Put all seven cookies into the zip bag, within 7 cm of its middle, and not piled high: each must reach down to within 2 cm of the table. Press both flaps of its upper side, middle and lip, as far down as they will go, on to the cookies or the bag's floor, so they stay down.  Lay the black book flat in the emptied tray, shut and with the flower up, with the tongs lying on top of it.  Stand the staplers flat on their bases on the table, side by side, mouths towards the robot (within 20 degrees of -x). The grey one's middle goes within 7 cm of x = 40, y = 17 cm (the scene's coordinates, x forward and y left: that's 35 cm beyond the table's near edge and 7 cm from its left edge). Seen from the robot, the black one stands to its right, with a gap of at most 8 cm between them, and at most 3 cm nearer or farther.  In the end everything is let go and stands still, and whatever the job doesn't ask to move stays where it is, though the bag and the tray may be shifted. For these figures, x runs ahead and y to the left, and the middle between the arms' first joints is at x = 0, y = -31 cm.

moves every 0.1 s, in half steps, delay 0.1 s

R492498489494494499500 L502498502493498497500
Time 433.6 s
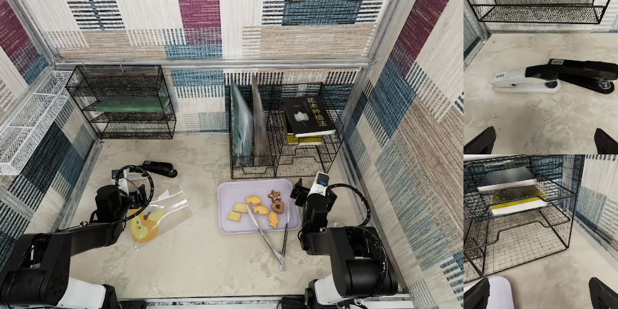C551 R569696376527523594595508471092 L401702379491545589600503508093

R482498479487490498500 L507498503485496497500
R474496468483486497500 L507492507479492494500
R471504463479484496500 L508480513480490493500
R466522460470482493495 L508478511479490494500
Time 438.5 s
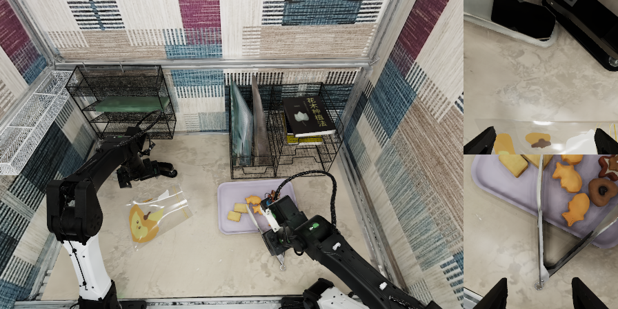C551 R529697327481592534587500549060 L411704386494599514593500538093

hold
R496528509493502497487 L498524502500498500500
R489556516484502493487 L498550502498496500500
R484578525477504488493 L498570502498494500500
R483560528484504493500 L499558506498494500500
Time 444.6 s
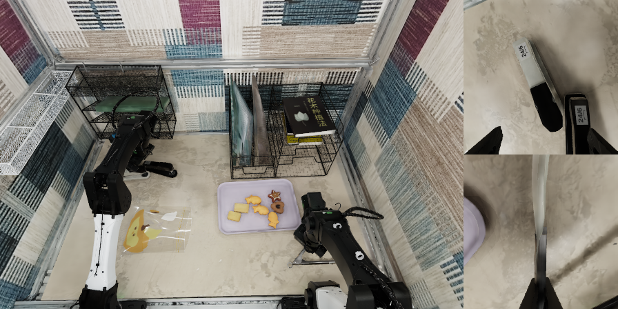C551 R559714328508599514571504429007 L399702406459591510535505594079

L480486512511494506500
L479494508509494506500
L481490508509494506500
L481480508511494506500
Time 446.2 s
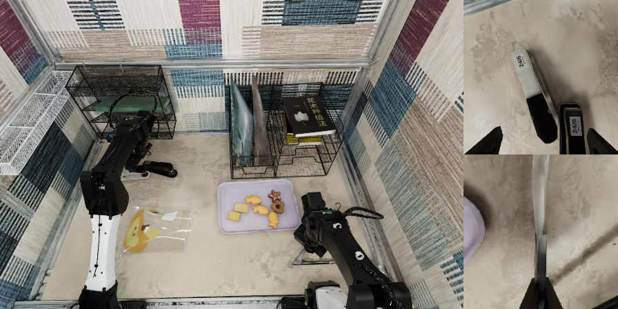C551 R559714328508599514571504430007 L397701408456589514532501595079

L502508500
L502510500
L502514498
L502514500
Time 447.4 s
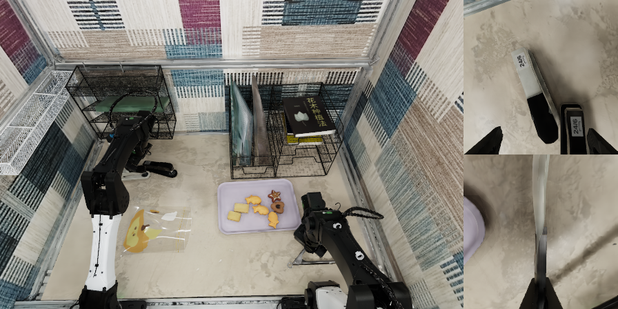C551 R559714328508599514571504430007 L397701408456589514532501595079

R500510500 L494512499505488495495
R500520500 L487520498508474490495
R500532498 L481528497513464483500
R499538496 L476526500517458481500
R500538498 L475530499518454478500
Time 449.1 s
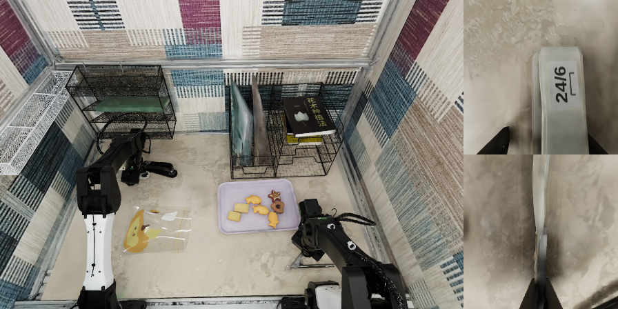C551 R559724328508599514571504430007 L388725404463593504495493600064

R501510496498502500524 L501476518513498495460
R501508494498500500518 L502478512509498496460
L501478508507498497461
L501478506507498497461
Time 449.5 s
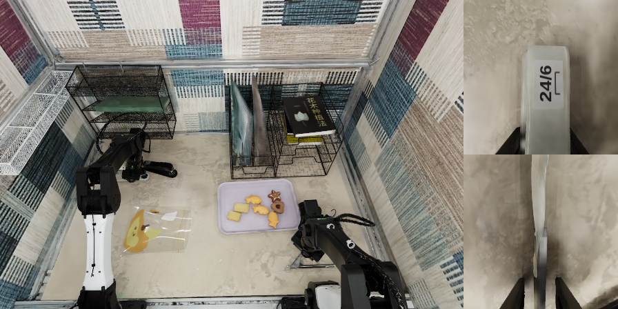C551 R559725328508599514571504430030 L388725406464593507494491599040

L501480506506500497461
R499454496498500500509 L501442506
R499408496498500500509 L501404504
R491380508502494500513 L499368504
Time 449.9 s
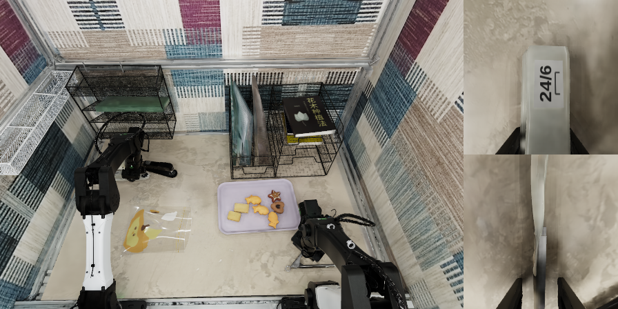C551 R559719329508598515571505430040 L388718408467594510494487599040

R485376515504490499508 L496352501
R478418502502474498507 L490368481497506505490
R479450494499464496500 L485402464487510505490
R477468498505456495505 L483470450475518507490
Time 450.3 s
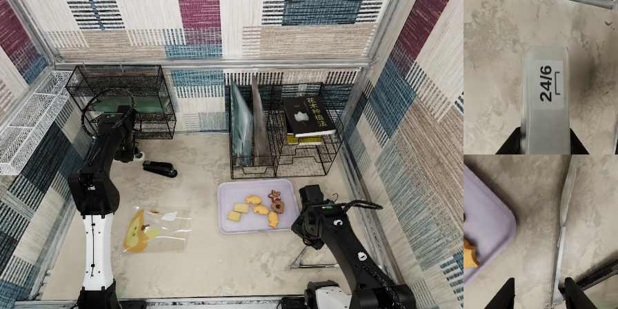C551 R555707332507598520579507439049 L388693410467592520495477597040

R474468515511452496500 L482500457475524507490
R469466528516448497505 L484526466475528509490
R464468535520446498500 L486510482487532507490
R459466542522446500505 L483486497499542506490
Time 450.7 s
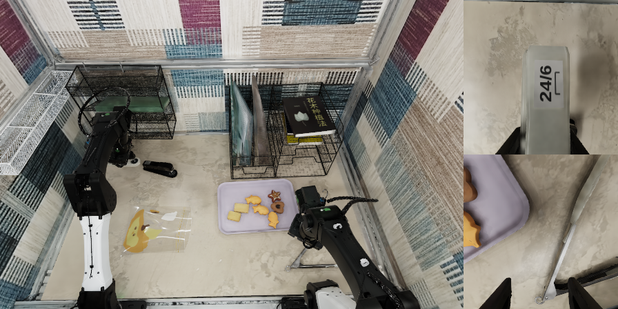C551 R552706333504597525592506461055 L386699403469594509507492599040

R458464547525444501500 L477472498505550507490
R456464549525444501505 L471470499506556509490
R456464549525444501500 L468476504506560509490
R452462550525444501505 L471486507504562509490
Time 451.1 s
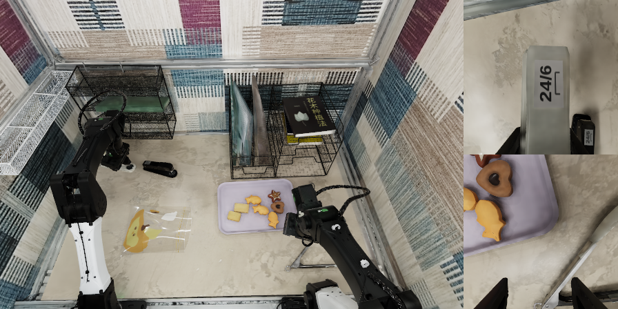C551 R548705337498595532598508483061 L383696400471594515527493596040

R452462550525444501500 L472492505504564509490
R450462550525442503500 L474494505504566509490
R451462552525442503500 L474488505503566507490
R449460552527442503506 L475484509506566509490
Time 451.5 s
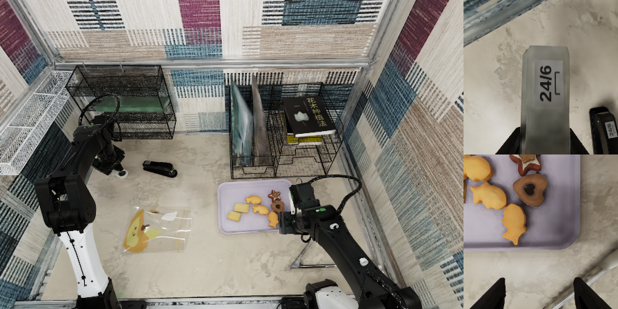C551 R544703342491592537599507509064 L379698396476595520553495585040

R447458553527442503506 L475484509506566509490
R447456553527442505506 L476488504506566509490
R445456553527440505500 L479488506505568507490
R444456551527440505505 L477488506505568507490
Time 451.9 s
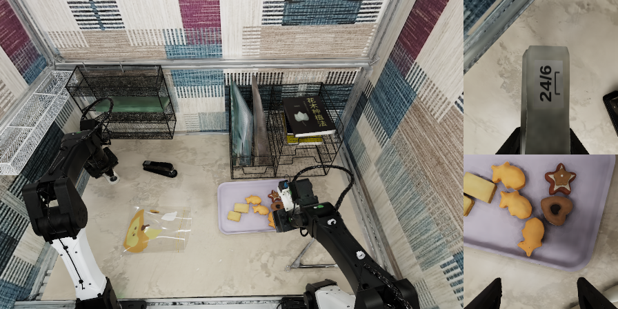C551 R538702347481589540594504535072 L375698393483595525574496567040

R446454551527440505500 L477486506506568509490
R459458540523456506500 L478488504506568509490
R469460530518472507500 L480488502505568507490
R477466521514484508500 L489486508507550507490
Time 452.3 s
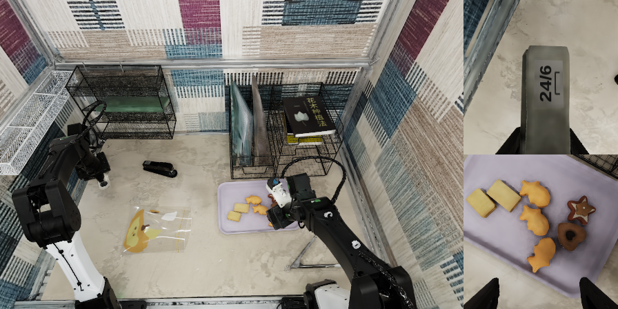C551 R534700351472587541584501555075 L370698391490595528590497543040

R481468518512490508500 L490486510507548507490
R483468517510494508500 L494488509507544507490
R485470517510496508500 L491488508507544505490
R488474514507496507500 L487488505505542505490
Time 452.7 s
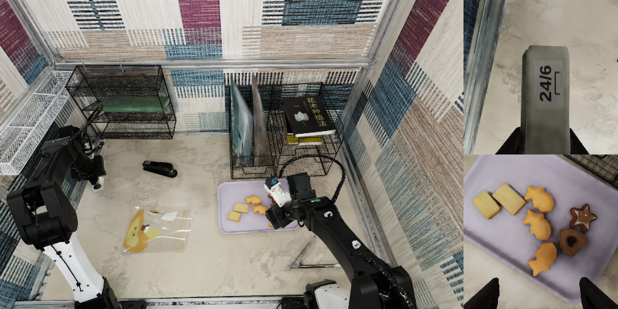C551 R533699352470585543582501557075 L369698390495595529597498525040

R492482510505498505500 L486488503505542505490
R496492503 L490488502505542503490
L494490503505536503490
L498488509505526503490
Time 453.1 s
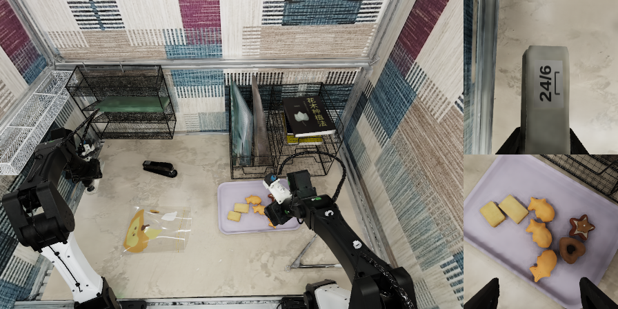C551 R531697353467584544581501559075 L366698388498596529600499509040

L502488512506518501490
L505488513506512501490
L503488516506510501490
L501488514506508501490
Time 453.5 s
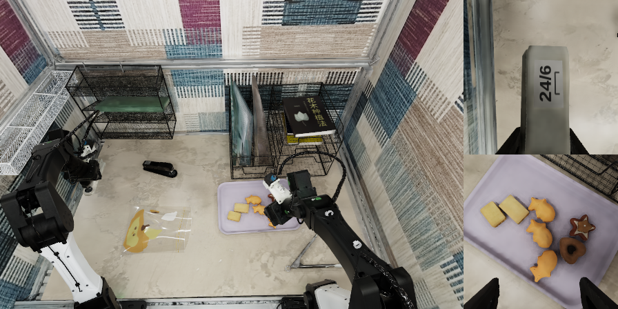C551 R531697353467584544581501559075 L366698387500596529600499503040

L501488514506506501490
L501488514506504501490
L499488514506502501490
L498490513
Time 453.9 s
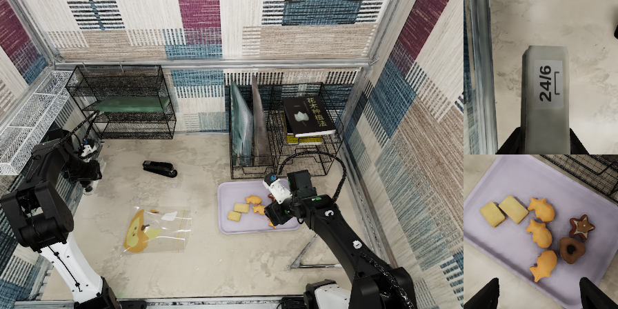C551 R531697353467584544581501558075 L366698388500595531600499501040

L498494509
L499498504
hold
hold
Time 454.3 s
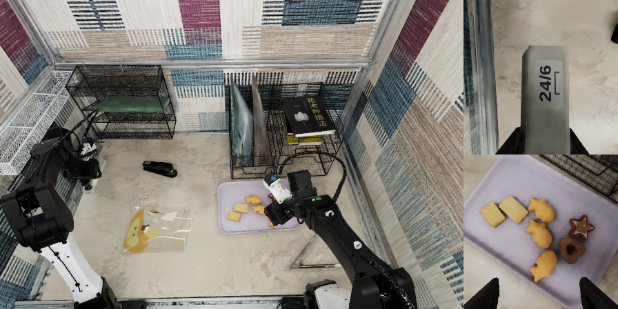C551 R531696353467583544581501558075 L366697389500595532600499501040

hold
hold
hold
hold
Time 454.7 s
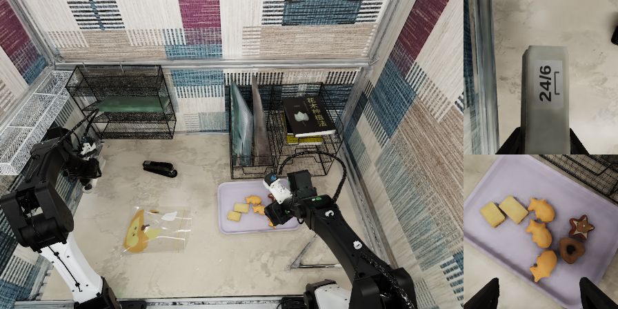C551 R531696353467583544581501558075 L366697389500595532600500501040

hold
R485504497500494502500 L502532500499500496490
R469506496503486506500 L502562500499500492490
R464508494503484507500 L502574498498500490490
R451512491504478511495 L501588494495500487490
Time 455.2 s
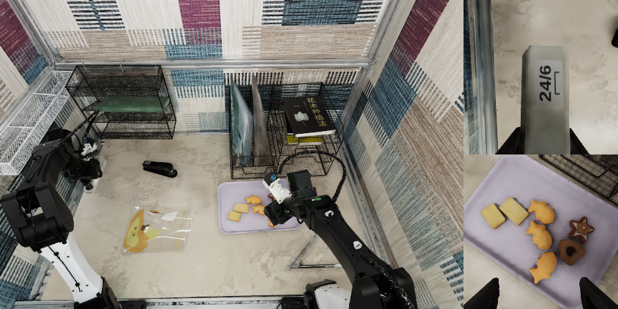C551 R530696354465582545580501560075 L366700389502594534600498500040

R443514488505474513494 L500596498495500487490
R433516488505468515494 L502604500495500485490
R429516489507466515500 L505608495495502483490
R429516491507466517500 L507596493493502485490
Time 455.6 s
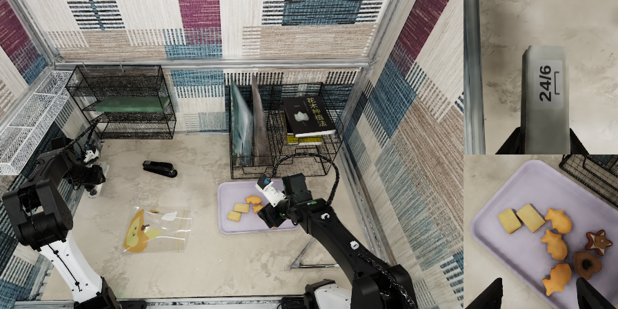C551 R522698352455579543572504569068 L366710390506594534600493501040

R429518489507466517500 L505580495495502487490
R429516489507466517494 L506568497496502491490
R427514489507466517494 L507566495495502493490
R427514489507466517494 L508558488493502493490
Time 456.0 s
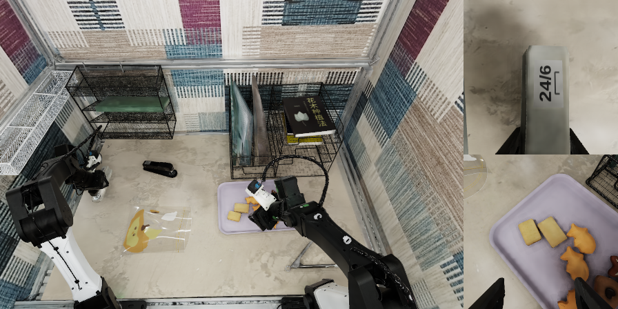C551 R513700351444574538562506579062 L365716391509593536599490501040

R429514489507466517500 L510552486491502494490
R428516487507466517495 L509544484491500494521
R428514487507466517500 L509542484491500494521
R434512486507468517495 L509512484491500498521
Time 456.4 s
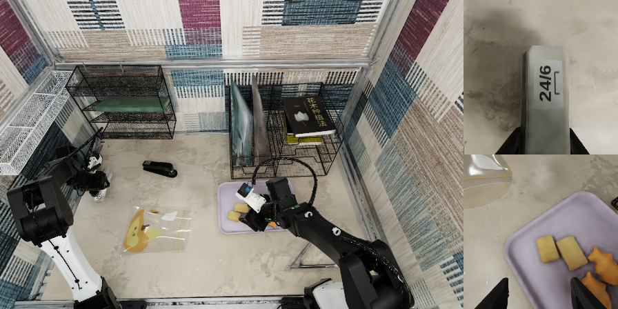C551 R504702351434568532550507587056 L365717392509592537600490500060

R443510486507470515500 L510484478488500502500
R448510485505472515500 L510456476487500508500
R446512484505472513500 L513428481488498514500
R446514482505472513500 L515402491493494520500
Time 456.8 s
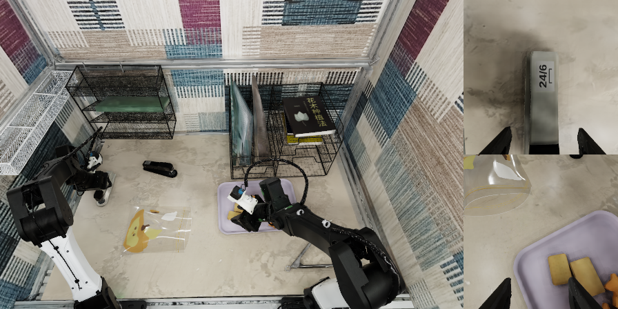C551 R497703350427563527539507592054 L365714390507594535600492501061

R448512481505474513500 L521406494495494517500
R446510484505472513495 L546436497494480513500
R442512482505470515495 L563468498494466509500
R452510484504474511500 L556492496493468505500
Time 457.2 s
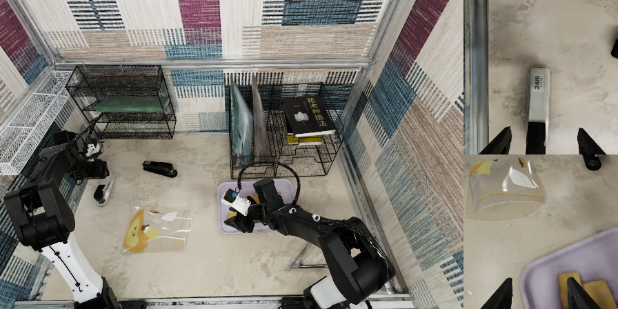C551 R490706348421559518528507596049 L373700395498592539600499506061

R449504487507474513500 L559498499495462505506
R445496490509474517500 L556500504499456504506
R448496491509476515500 L543498502499458506500
R445498490509474515494 L554494508503456507500
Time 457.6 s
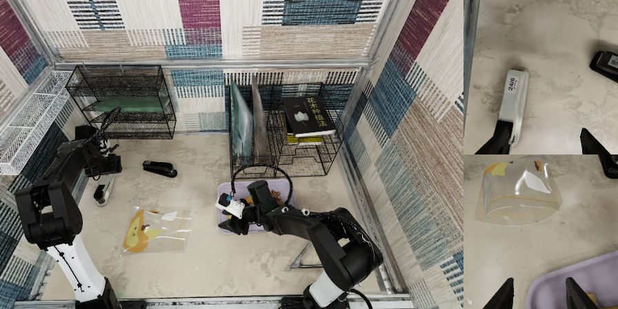C551 R484708347417555512519506598048 L383699398492592538598500521067

R444496492509472517494 L559492513504452509500
R448496491507474515500 L547492512504456509500
R447500490507474515500 L550488517506454509500
R444500486507472515500 L548492519506450509500
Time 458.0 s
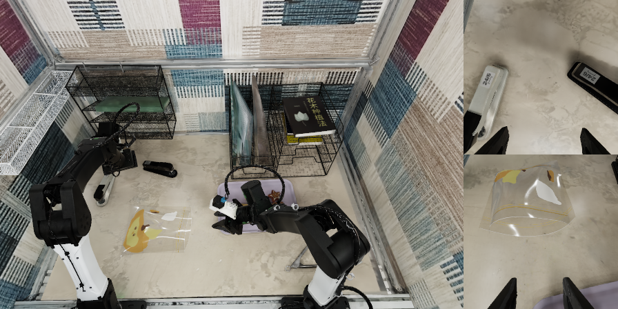C551 R479708347414550507511505599043 L394697401486590541594499534067

R449500487507474515500 L537504513500454510500
R463500489506480511500 L549518511496454511505
R478496490503486507500 L550526507494452511505
R482496493503490506500 L539526501494456511500
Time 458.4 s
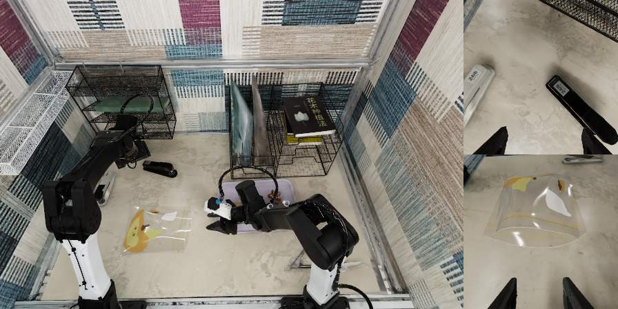C551 R475708346411547502503502600043 L404693407477587543586497551071

R484498493501492504500 L545522500494454513500
R486500492501492504500 L545518502494452513500
R486502490499492504500 L537518501495456515500
R488502492498492502500 L531524492493460516500
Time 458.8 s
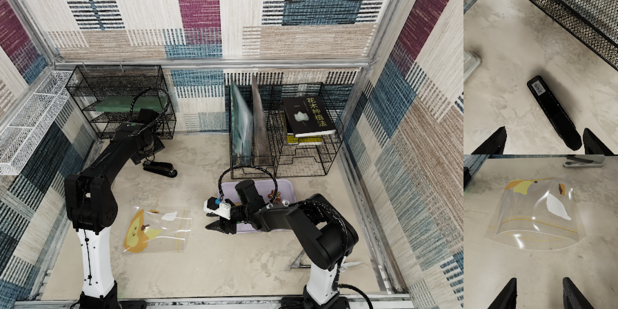C551 R474708346411545501501502600043 L416691413471585543576493565071

R493502495 L521528482489462516500
L518526486489464516500
L520526486489466518500
R503506495 L510530476485474519500
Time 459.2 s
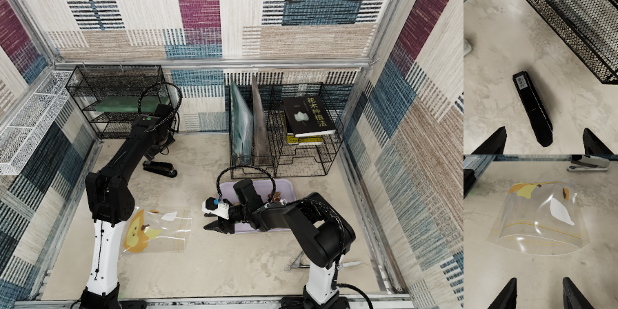C551 R472707346410544499499501600043 L424690417465584541564490576071

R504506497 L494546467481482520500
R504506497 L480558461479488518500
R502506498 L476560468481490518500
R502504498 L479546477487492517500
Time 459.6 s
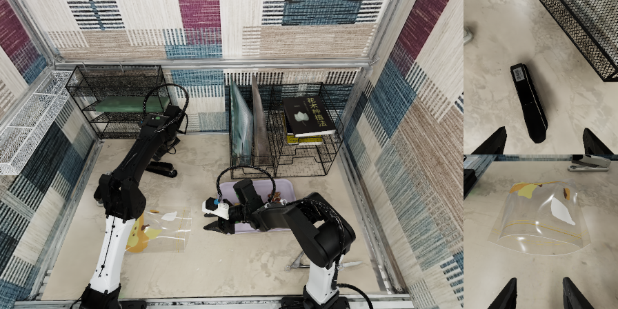C551 R472708346410544498499502600043 L424697414461586533561497579071

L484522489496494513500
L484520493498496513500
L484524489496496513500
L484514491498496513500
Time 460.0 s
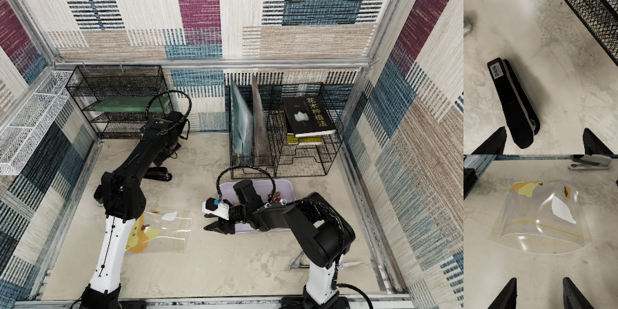C551 R473708346411545498499502600043 L424702414460586532561499580071

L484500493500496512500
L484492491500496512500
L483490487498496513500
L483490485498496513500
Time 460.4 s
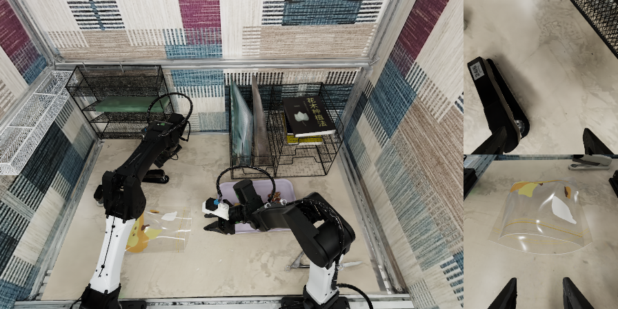C551 R473708346411545498499502600043 L424703415460586533561497580071

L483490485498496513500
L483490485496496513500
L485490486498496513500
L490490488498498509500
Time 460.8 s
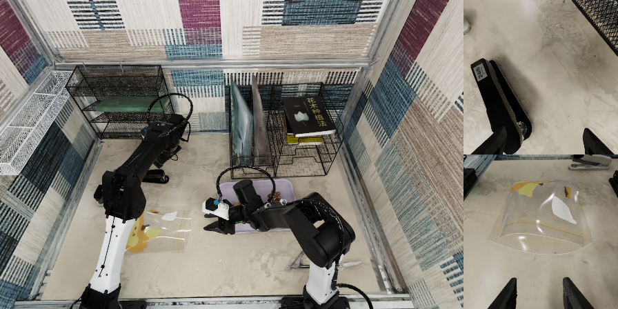C551 R473708346411545498499502600043 L423703414457585532559500580071

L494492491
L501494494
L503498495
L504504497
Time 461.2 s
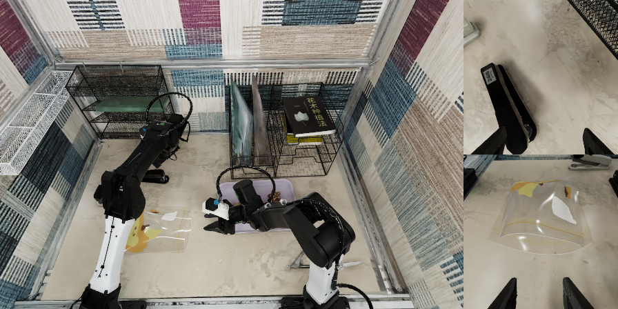C551 R473708346411545498499502600043 L422701413455583532559501581071

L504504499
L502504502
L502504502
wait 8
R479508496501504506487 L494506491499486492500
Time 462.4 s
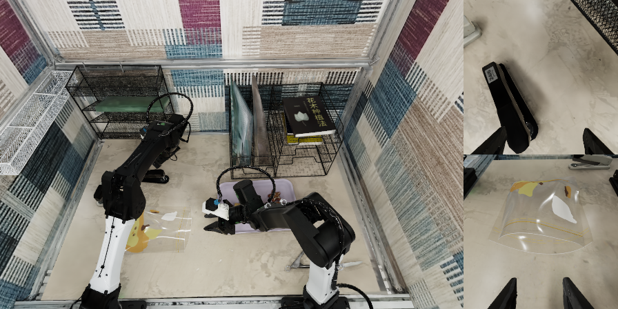C551 R472708345411545498499502600040 L422701413455584531559502581071

R459518489500506512487 L485510483499472486500
R440528485501506518483 L477514476498460478500
R433528490502510520489 L472518473498454476500
R422508506504510520494 L469524473495452474500
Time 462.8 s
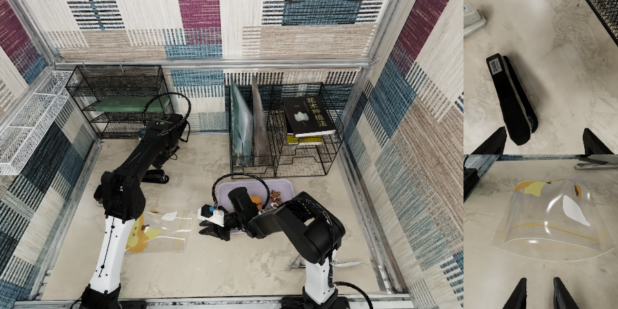C551 R466715340409542497499504600021 L422700411458586527548496587071

R412488519507510517500 L466532472494452477500
R422476527507508515500 L475536476490460481500
R416460532508508513500 L479544475490460479500
R418458528505508507500 L481548477490456478500
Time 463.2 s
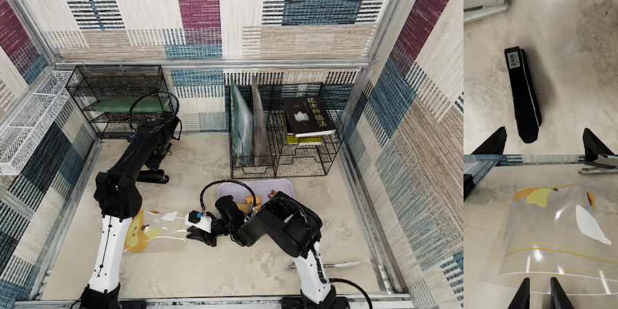C551 R454715340407537499500503600021 L418700408462590520529491595071

R435444522503506506500 L477562476488464482500
R459436518498506502500 L476570480488474488500
R481434516496506499500 L479576484489484494495
R483416515498506500500 L482560493497490494495
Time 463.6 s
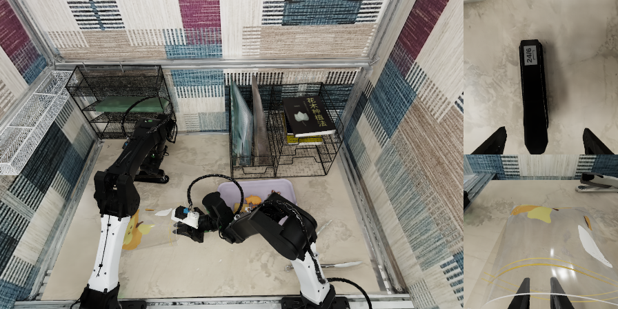C551 R446709341407537500501502600021 L415709404465593509516496599070

R472396513503504504500 L483554505503494495493
R465396511503504504500 L480552514509494494500
R463410509 L481542520511496494495
R463422509 L488536521511496494500
